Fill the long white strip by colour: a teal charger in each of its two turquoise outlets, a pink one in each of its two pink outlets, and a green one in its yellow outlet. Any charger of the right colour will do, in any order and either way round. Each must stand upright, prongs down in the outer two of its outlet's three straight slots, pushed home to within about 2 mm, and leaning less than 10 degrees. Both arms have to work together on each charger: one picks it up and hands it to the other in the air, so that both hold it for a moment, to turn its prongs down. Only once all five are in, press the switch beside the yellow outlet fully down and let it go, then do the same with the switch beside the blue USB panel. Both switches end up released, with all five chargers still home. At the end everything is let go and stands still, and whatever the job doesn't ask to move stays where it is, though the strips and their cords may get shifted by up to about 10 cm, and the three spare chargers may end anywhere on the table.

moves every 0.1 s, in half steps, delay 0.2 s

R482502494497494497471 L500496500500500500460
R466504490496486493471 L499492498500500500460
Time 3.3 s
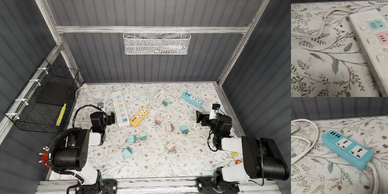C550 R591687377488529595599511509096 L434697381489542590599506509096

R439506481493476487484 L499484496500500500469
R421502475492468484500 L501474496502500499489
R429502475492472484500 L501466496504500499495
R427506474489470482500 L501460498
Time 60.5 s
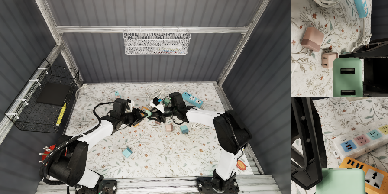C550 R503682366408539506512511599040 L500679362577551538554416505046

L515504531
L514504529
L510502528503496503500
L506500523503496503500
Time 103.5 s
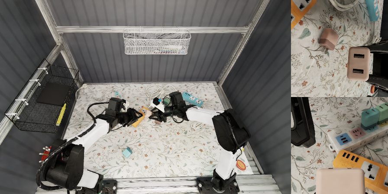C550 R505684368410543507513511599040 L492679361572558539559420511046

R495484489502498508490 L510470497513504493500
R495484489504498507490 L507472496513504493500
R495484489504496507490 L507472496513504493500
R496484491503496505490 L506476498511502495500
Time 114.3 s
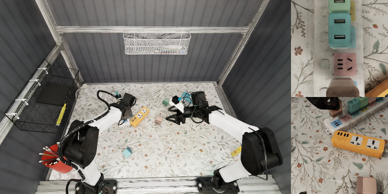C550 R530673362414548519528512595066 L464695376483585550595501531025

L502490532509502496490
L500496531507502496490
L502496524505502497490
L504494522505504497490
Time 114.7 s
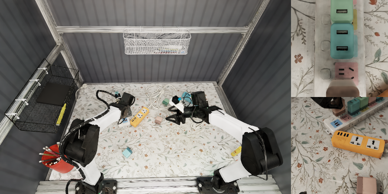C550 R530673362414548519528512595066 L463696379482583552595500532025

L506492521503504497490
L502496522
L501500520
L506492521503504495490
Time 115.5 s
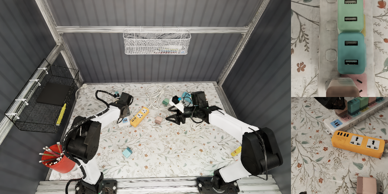C550 R530673362414548519528512595066 L460699382481583552595502532025

L514486513503504495490
L511486511503502495490
L509490510
L505496503
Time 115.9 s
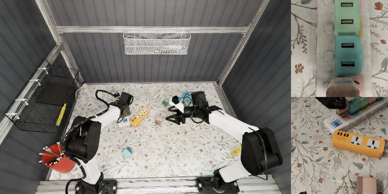C550 R530673362414548519528512595066 L461698383482583553595500532025

hold
hold
hold
hold
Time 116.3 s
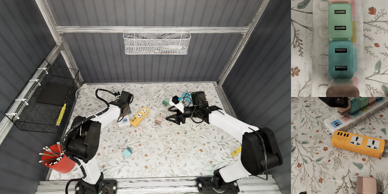C550 R530673362414548519528512595066 L462697384484583554595499531025

L499510496498500501490
L499518496494500502490
L498528494492500502490
L498532492490500503490
L500540484486502502490
L502548475484502500490
L501544473484502500490
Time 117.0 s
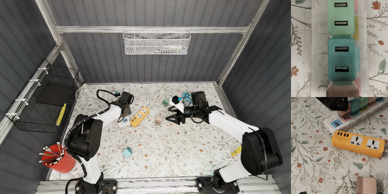C550 R530673362414548519528512595066 L461701384483584551595501531026

L503550464479502499490
L501558458477504498490
L502566454473504499490
L501570450471504499490
L502574446470504498490
L502578444468504498490
L503584439467504499490
L502588435464504497490
L502590435462506498490
L502588435464506497490
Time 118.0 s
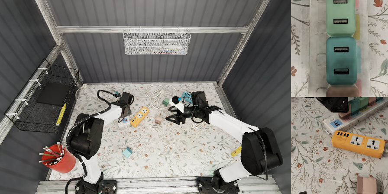C550 R530673362414548519528512595066 L461702384482585550595501531026

L502578437467504499490
L502578437466504497490
L502578437467504499490
L503578439467504499490
L503578439467504499490
L500578438467504499490
L500578438467504499490
L500556454475504498490
L501534473485502498490
L502516485492502500490
L501498496498500501490
L501500496
L503502495
L503502495
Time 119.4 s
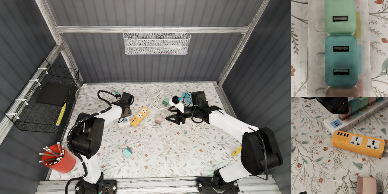C550 R530673362414548519528512595066 L462703384483585550595501531026

L502502493
L503502495
L500502494
L500502494
L501502496
L501502496
L501502496
L499502496
L499502496
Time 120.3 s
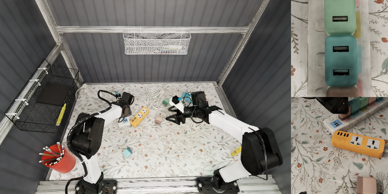C550 R530673362414548519528512595066 L462703384483585549595502531026

L499502496
L501502496
L501502496
L499502496
hold
L499500498500500500521
L499500498500500500521
L499500498500500500519
L497496505
L498496507
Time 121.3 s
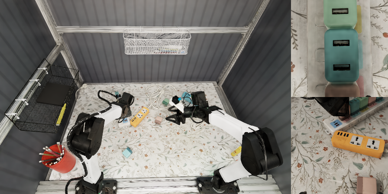C550 R530673362414548519528512595066 L462704382483587547595502530045

L498494507
L498496507
L498496507
L498496507
L500480494
L505464480
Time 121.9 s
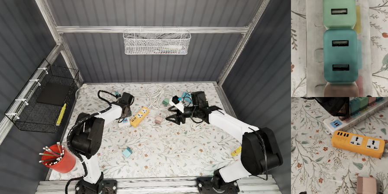C550 R530673362414548519528512595066 L462704383484586548595501530046

L508440467
L513424455
L509440463
L504466474
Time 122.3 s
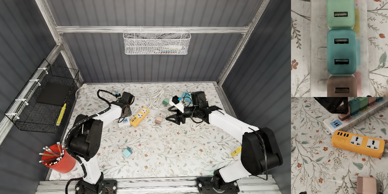C550 R530673362414548519528512595066 L463699381483586549595501531046

L499486488
L500492492
L501490496
L501490498
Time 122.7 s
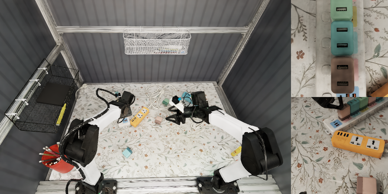C550 R530673362414548519528512595066 L463694378483586549595501531046

L502490499
L502490501
L502494501
L502496499
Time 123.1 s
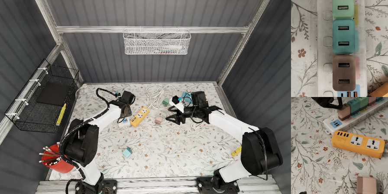C550 R530673362414548519528512595066 L463694377482586548595502531046

hold
hold
hold
L486500524497500490460
L472502549491502482460
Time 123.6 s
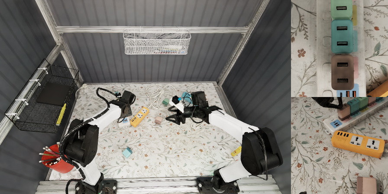C550 R530673362414548519528512595066 L463693377482586548595502531046

L463506572487504474475
L456524578482508472500
L467544563476514471500
L483548538477516477500
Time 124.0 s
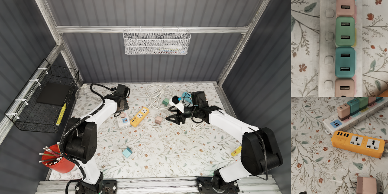C550 R530673362414548519528512595066 L458688386488586549594493534000

L490540534480516478500
L493534529482514480500
L492532531482512480500
L488536524483510484500
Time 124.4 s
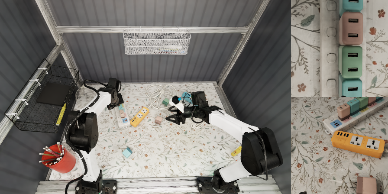C550 R530673362414548519528512595066 L453690395499590544594486532000

L490538515484510486500
L494538508484510488500
L494536508486508487500
L494536510487508489500
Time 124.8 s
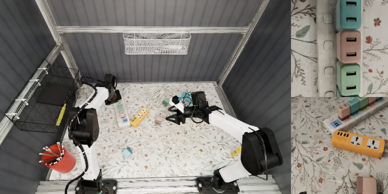C550 R530673362414548519528512595066 L451690400506591541593480531000

L492536510487506489500
L493536512489506489500
L493538506489506490500
L496536501490506492500
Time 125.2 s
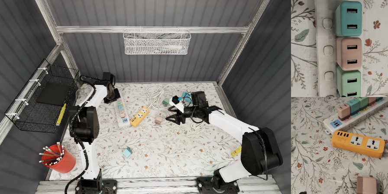C550 R530673362414548519528512595066 L450691403509592539593478530000

L498536499490506494500
L500534500493504496500
L498534501493504496500
L498534501493504496500
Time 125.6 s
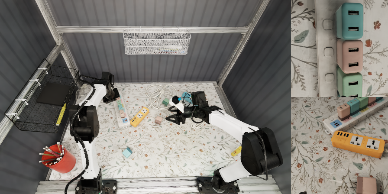C550 R530673362414548519528512595066 L450691403511592537593477530000

L498530501493504496500
L498518501
hold
L502494501
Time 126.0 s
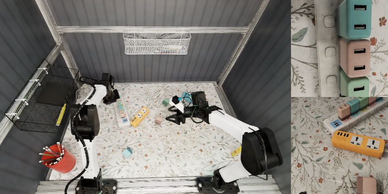C550 R530673362414548519528512595066 L449695403512593534593477530000

L502494499
hold
hold
hold
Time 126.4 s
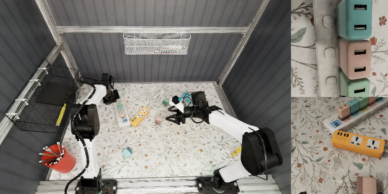C550 R530673362414548519528512595066 L449696403513593534593476529000

hold
L499514498496500501500
L499532496492500502500
L498552494488500501500
L500566494486500502500
L500558494488500501500
L500546494490500501500
L498538494492500500500
L498538494492500500500
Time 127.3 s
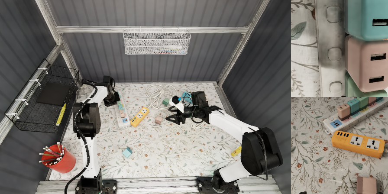C550 R530673362414548519528512595066 L449702402513595528593478530000

L498542494490500501500
L500542494490500501500
L500538494492500500500
L498530494494500502500
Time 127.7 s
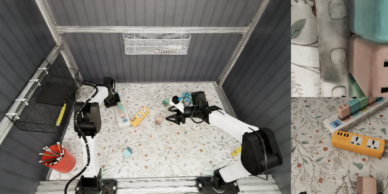C550 R530673362414548519528512595066 L449706402513596525593479531000

L498528494494500502500
L498532494494500502500
L500536492492500500500
L500534494492500502500
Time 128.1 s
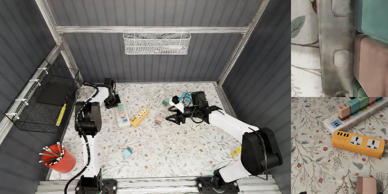C550 R530673362414548519528512595066 L449708401513596524593480531000

L500530494494500502500
L498530494494500502500
L500530494494500502500
L500530494494500502500
L500530494494500502500
L500530494494500500500
L500526494
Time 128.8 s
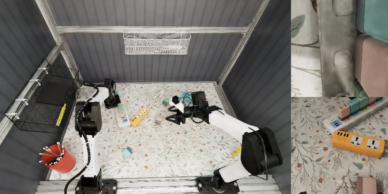C550 R530673362414548519528512595066 L449709401513596523593480532000

L501510496498500501500
L499494498502500499500
L501460502508500500500
L502426506516500500500
L504404499523500500500
L508382492529500499500
L518390466527500499500
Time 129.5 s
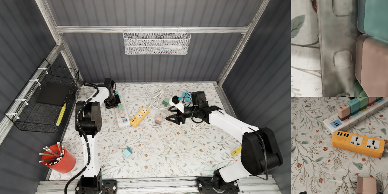C550 R530673362414548519528512595066 L449708401513596524593480531000

L527408447524500498500
L527434454518500497500
L532454448516500498500
L530462449516498498500
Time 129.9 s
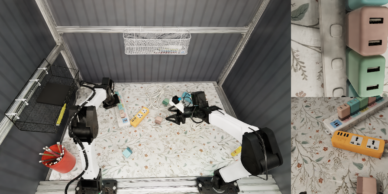C550 R530673362414548519528512595066 L451698394514594530593477529000

L529466438514496498500
L524456465516496498500
L519454478518496497500
L516460481518496497500
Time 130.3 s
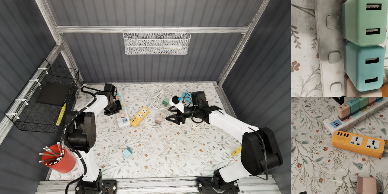C550 R530673362414548519528512595066 L455699383515595529593477528000

L515466471514496498500
L514464476514496498500
L512460484514496498500
L510462489514496498500
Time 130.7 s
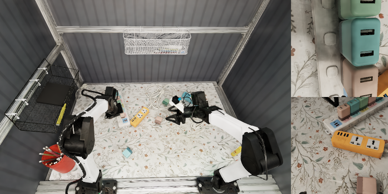C550 R530673362414548519528512595066 L458699378515594531593476528000

L510464489512496499500
L509466487512498499500
L509466487512498499500
L507466488512498499500
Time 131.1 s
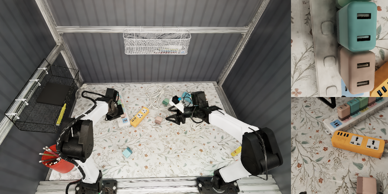C550 R530673362414548519528512595066 L459698375516594532593475528000

L507466494512496499500
L504466499512496499500
L505466503512496499500
L502466501512498499500
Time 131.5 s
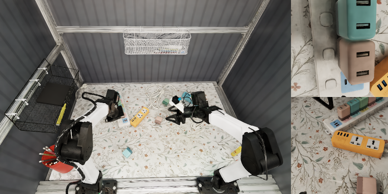C550 R530673362414548519528512595066 L460698373516594532593475528000

L502466501512498499500
L502468501512498499500
L503470503510498499500
L503482503506498500500
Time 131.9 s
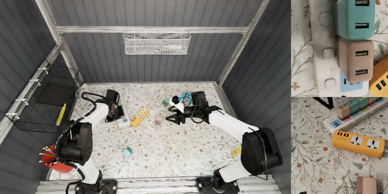C550 R530673362414548519528512595066 L460697373516593533593474528000

L501496502
hold
hold
hold
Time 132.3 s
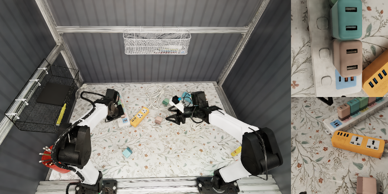C550 R530673362414548519528512595066 L460694373515592537592473528000

L499524498492500502500
L498548494486500502500
L498568492480500503500
L499578488476500504500
L499562488482500503500
L499546490486500502500
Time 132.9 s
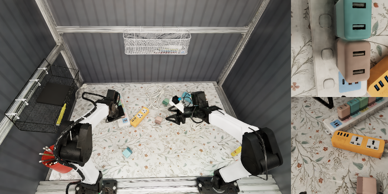C550 R530673362414548519528512595066 L460699373514593533593476529000

L499538490488500501500
L497540490486502502500
L499544490486502502500
L499542490486500502500
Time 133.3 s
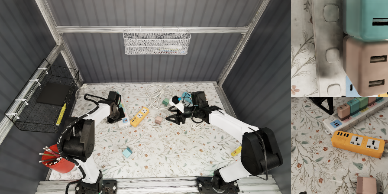C550 R530673362414548519528512595066 L460704372514595528593478530000

L497536490488500501500
L497532490488500501500
L499532490488502501500
L499534490488502501500
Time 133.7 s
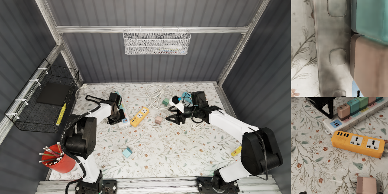C550 R530673362414548519528512595066 L460708371513596524593480531000

L499536488488502501500
L499530490488500501500
L499530490490500501500
L499530490490500501500
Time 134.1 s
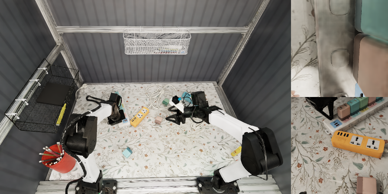C550 R530673362414548519528512595066 L460709371513597523593480531000

L499528490490502501500
L497528490490502501500
L499528490490502501500
L499528490490500501500
L499528490490500501500
L498512492494500502500
L499496496500502500500
L499462502510502497500
L501430510520500497500
L502404514531500500500
L504392515536500505500
L507406511535498516500
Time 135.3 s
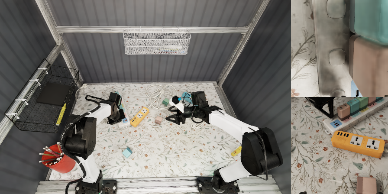C550 R530673362414548519528512595066 L460705372513595527593479530000

L508422508533494522500
L503434505532492529500
L498436507533488533500
L494430510536486536500
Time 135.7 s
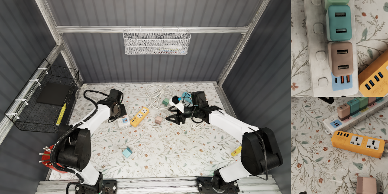C550 R530673362414548519528512595066 L463691374508590544595480525000

L493424512538484535500
L491422513541484537500
L489418513543484536500
L485436512534486526500
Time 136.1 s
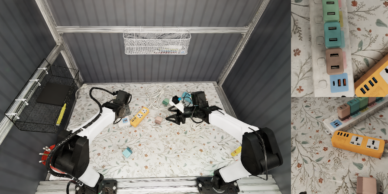C550 R530673362414548519528512595066 L465683374492582557597492525000

L482454509523488515500
L479472508513490509500
L483480505509492504500
L488482503507494502500
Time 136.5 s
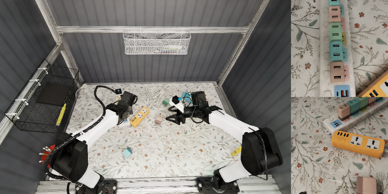C550 R530673362414548519528512595066 L465676376481572566596500528000

L490482503506496500500
L492484502506498500500
L496486501
L498492501
